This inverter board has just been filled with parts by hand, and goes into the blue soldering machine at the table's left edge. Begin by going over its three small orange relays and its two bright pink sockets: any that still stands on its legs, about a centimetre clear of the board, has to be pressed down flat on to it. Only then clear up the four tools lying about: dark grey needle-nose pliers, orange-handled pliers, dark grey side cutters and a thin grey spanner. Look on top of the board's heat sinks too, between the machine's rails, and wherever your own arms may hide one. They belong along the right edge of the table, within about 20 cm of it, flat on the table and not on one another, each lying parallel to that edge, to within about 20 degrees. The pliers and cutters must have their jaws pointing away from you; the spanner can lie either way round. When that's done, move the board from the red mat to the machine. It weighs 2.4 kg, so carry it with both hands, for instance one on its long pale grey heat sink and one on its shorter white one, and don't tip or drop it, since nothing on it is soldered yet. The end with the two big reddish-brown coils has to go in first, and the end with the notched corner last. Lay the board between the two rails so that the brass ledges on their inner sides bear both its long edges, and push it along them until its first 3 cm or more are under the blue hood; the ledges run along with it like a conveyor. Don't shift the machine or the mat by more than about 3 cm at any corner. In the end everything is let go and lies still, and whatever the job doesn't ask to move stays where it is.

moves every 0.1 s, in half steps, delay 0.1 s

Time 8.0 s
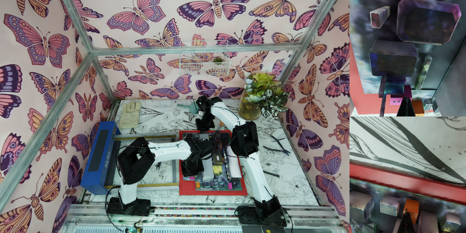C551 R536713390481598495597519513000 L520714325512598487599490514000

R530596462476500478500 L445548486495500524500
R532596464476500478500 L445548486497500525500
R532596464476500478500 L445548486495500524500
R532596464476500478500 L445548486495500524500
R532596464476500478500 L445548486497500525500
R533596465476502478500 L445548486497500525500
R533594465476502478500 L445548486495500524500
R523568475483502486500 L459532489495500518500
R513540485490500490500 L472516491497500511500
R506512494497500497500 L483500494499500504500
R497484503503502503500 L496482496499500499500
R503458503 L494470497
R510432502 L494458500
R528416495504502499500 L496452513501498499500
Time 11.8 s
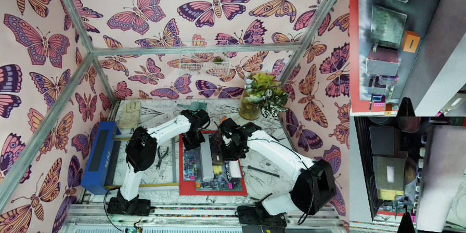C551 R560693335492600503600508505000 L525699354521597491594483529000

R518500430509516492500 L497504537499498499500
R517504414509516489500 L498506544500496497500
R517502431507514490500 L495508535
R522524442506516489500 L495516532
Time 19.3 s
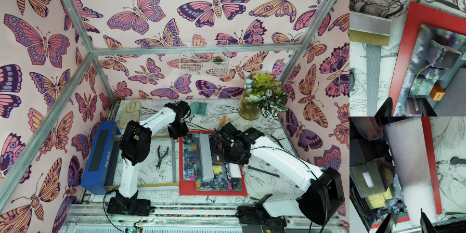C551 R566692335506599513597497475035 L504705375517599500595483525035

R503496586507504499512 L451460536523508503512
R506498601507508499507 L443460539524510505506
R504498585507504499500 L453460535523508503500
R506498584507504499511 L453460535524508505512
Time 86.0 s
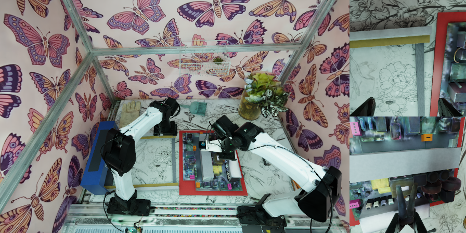C551 R550679340488596526509475596019 L486692373503599514600498497074

R571524470480530497490 L530502491
R575522469480532497490 L533500491
R578522469480534497490 L533500491
R567524468482530495490 L528500492
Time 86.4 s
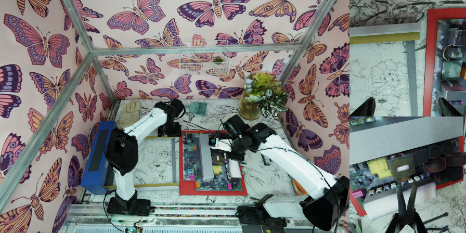C551 R562679339492597524527478594019 L492692371503599514600498498074

R571522467482532495490 L533500491
R575524466480532494490 L534500489
R568522470482530493490 L530500491
R573522469480530491490 L533502488
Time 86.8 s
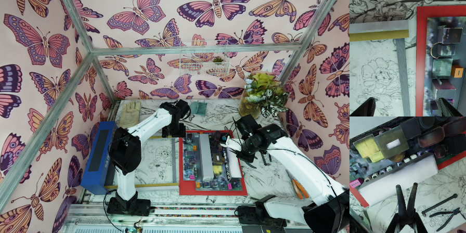C551 R574679337498597522544481588019 L497692370503599514600498498074

R575522469480532491490 L533502488
R568522470482528493490 L528500489
R573522469482530490490 L531500489
R577520467480532488490 L533500488
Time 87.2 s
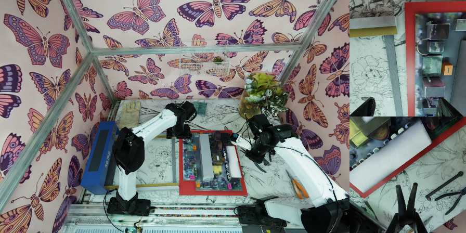C551 R585679335504598519558483579019 L503692368503599514600498498074

R566520470482528490490 L528502489
R573520469480530488490 L531504486
R574520467479530490490 L531504486500496506500
R566520470480526491490 L527502491
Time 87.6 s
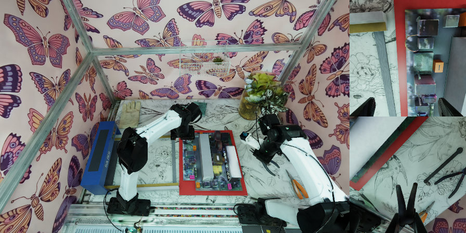C551 R596679334511598514571482568019 L508692366503599514600498498074

R570520469478528491490 L531502489
R573522471478528491490 L531502486
R563520473477524494490 L528502489
R568524476479524493490 L530502488
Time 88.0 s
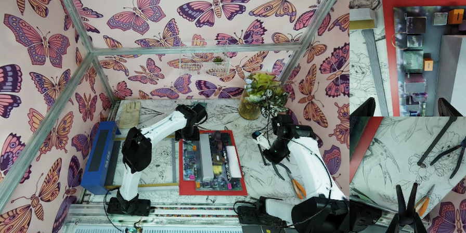C551 R609680331517598508583482553019 L514692365503599514600497498074

R571526476479526493490 L531504486
R561524480480522494490 L526504489
R560540484480526494490 L527504485
R558554488483528494490 L530504485500498506500
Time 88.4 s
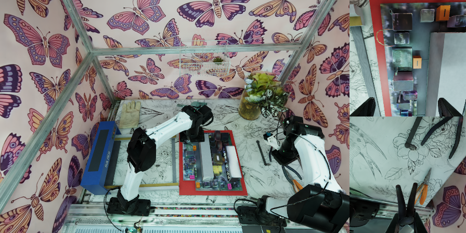C551 R619683328521598498590482540019 L519692363503599514600497498074

R550554488486526497490 L524504488500498506500
R540574484484530498490 L528504486500498506500
R528586486484534498490 L530506485500498506500
R519582488484530498490 L526504486500498506500
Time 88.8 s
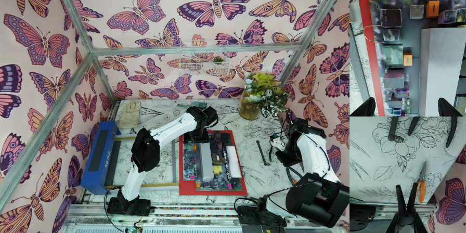C551 R627689327522597492594481527019 L525692362503599514600497498074

R513590487484534498490 L529506483501498507500
R507590490486536497490 L527506485501496507500
R506584489484534498490 L526506486501496507500
R504578487486528500490 L523506486500496508500
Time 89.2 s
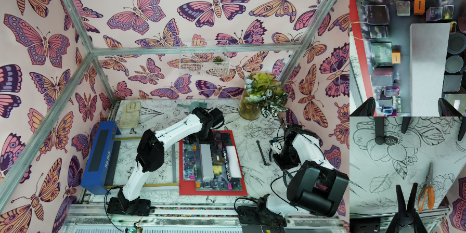C551 R629701326521596484597481513019 L530692360504599514600497498074

R502568487489520500490 L520506486500498508500
R500562483489516500490 L519506488501498507500
R499558482487512501490 L512508486500498508500
R499544482487508501490 L504506490500498508500
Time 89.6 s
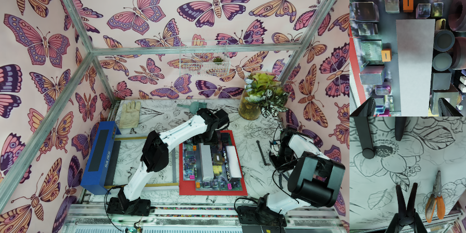C551 R629709327520596480598480503019 L535692359504599514600497498074

R499538479487504501490 L507506490501498507500
R496536476487502504490 L509508492501498507500
R495538474487502504490 L513508490500498506500
R493536473484502504490 L510508490500498506500
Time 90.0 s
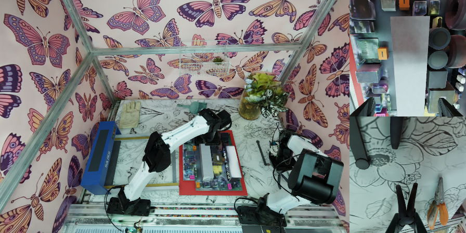C551 R630712328521596481598479501019 L537692358503599514600497498074

R493536473484502504490 L502508493500498508500
R493536473486500505490 L497508491500498508500
R493538470486500505490 L496508493500498506500
R493534470486500505490 L496508493500500506500
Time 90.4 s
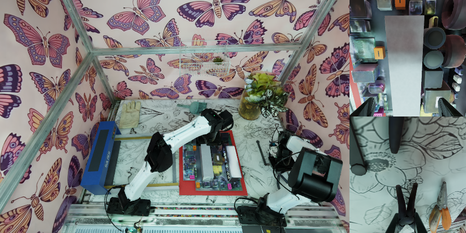C551 R630714328521596481598479500019 L538692358503599514600497499074

R492528472486500505490 L496508493501500507500
R492524474486498505490 L494508494501500507500
R491522473486498505490 L496508496
R491522470483498505490 L496508499
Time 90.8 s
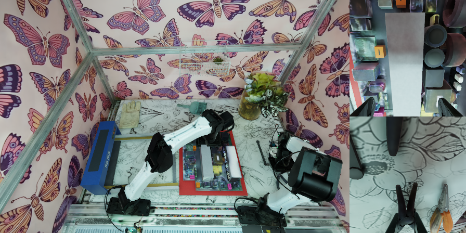C551 R630716328521596481598479500019 L538692357502599515600498499074

R491522470483498505490 L496506501
R492518474486498505490 L497504500
R493510482491500503490 L497502500
R497502489
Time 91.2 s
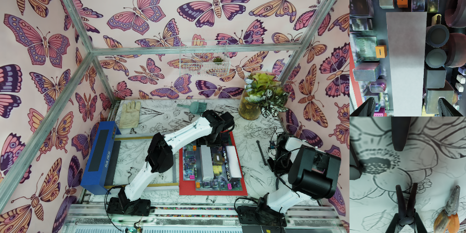C551 R629718325519595476598481501019 L538693357501599515600500499074

R499500493
R500498494
R499500496
hold
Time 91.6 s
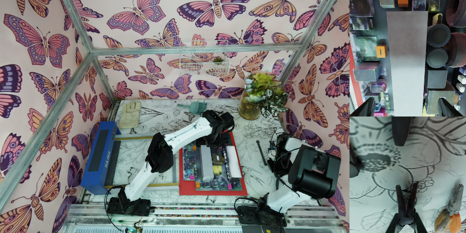C551 R629718324519595475598481501019 L538693357500599515600500499074

hold
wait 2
R500498500499498501518
R500498500500498500518
R491474503500500500516
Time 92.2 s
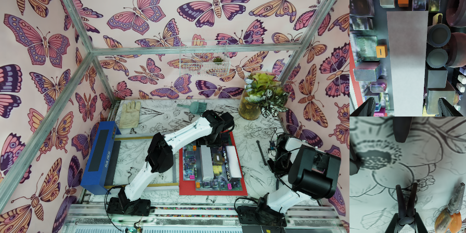C551 R629718324519595474598481501028 L538693357500599515600500499074

R486450508
R462430512518500502507
R445420518537500503507
R423426513548500506511
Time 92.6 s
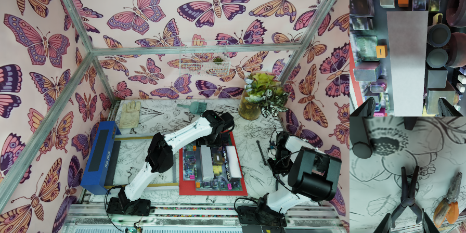C551 R627713324519595476598481503040 L538693357500599515600500499074

R409444507548502512508
R426472505531502515500
R426476507532504516507
R422474512538504516507
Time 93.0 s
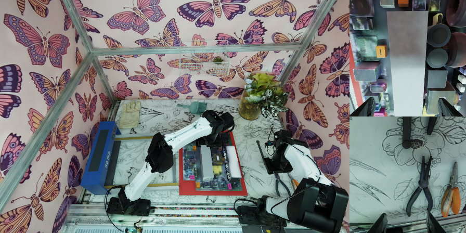C551 R617703324519598496598481502050 L538693357500599515600500499074

R433478512535504513500
R429470513541504513508
R423470516542504515508
R435476513535504513500
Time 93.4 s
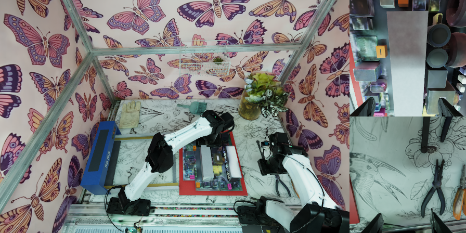C551 R607699324516598512599484502060 L538693357500599515600500499074

R430470515539506515507
R426468516541508516507
R438474516535506513500
R439466517541510513506
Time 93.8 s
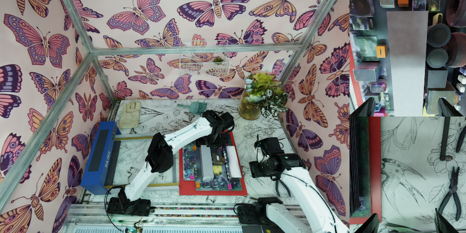C551 R595695324510595529599488505068 L538693357500599515600500499074

R439464517544514513506
R446470519537510512500
R444464523544516513500
R446462527545520515500
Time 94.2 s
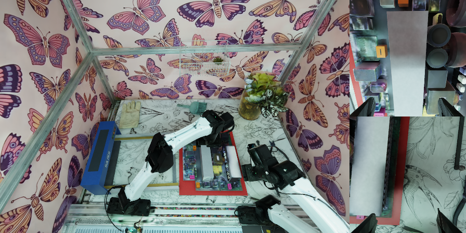C551 R586692323506590542599491507074 L538693357500599515600500499074

R443466527542514515500
R453474529544518519500
R460482531544522519500
R454486528542516518500
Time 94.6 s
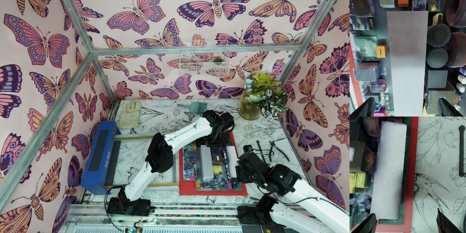C551 R578690323505584554599490506074 L538693357500599515600500499074

R457484528539516520500
R468478528532516522500
R478486527528514520500
R481492524525512517500
